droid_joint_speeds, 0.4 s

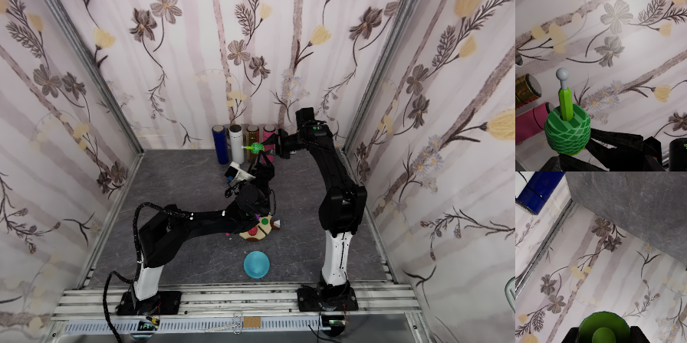R joints 8 117 121 -58 -54 98, 457 -98 297, 23 85 -47, -86 -5 -50, 33. L joints -59 117 81 61 -61 -45, 383 -72 322, 98 4 22, -18 -41 90, 55. Camera -141 -59 877, 64 -1 -77, -2 -100 0

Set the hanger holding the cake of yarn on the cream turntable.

[-0.06, -0.10, -0.02, -0.03, 0.06, 0.11, 1.00, 0.00, 0.00, 0.00, 0.00, 0.00, 0.00, 0.46]
